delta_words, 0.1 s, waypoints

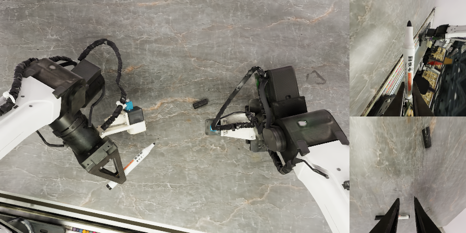R 179 675 76, -2 98 18, -5 -18 98, 28. L -104 627 -34, 54 51 -67, 43 -85 -31, 13. Camera 748, 1 99 13, 100 -1 0

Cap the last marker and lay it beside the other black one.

R left 36 down 3 away 18 tipnear 2 ccw 7 tipright 1 open 1 L left 20 up 6 near 14 tipnear 2 ccw 3 tipright 8 close 13
